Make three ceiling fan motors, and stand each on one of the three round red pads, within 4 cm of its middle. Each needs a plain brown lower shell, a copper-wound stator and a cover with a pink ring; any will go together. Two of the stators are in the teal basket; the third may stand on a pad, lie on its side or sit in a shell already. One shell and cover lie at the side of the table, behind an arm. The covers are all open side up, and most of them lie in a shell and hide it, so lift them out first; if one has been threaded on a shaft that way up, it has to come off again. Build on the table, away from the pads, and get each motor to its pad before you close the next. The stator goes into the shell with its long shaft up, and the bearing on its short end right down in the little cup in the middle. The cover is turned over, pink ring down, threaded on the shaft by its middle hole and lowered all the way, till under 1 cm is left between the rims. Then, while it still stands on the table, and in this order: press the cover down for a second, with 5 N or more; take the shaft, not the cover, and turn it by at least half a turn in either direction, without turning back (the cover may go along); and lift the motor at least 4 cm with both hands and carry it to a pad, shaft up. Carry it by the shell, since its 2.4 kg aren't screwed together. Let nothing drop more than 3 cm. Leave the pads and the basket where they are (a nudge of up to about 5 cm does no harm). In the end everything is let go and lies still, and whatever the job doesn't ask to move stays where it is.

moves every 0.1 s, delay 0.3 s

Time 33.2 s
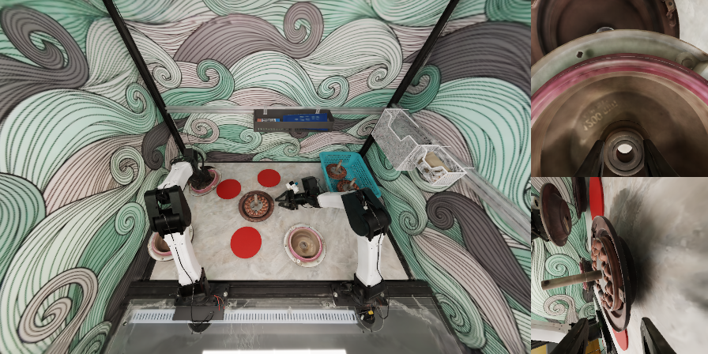C550 R511683358409541505541591500044 L418675385507593536582474551037

R483458480501501489500 L531498459495489483490
R484459479501502489500 L532498459495489482490
R485460478501502489500 L532498460495489482490
R485462477501503489500 L532499458495490482490
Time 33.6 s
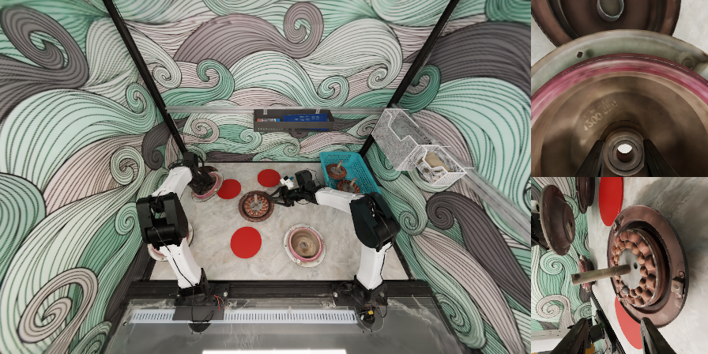C550 R503672354413549506550587505044 L424672375512592537573467559037

R485463476502504489500 L533501457495490481490
R485464475502505490500 L533502457494490481490
R484465475503505491500 L532505457493490481490
R482466477504506492500 L532507459493491481490
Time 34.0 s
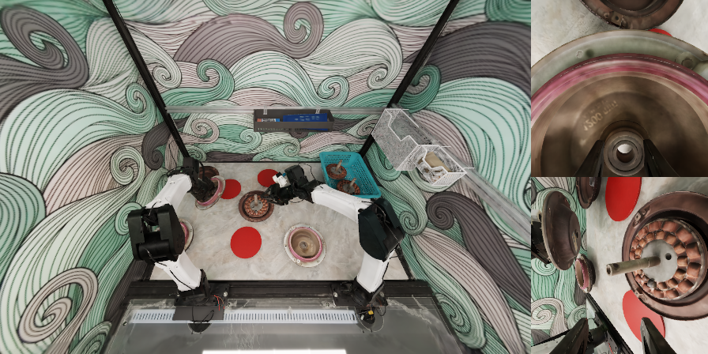C550 R494662348420559509559580508044 L430669364519591538562459567037

R482467478504506492500 L531509459493491482490
R479471480504507494500 L527510464492493483490
R477474482504508495500 L524511468492494485490
R476482483503508496500 L521512473492495486490
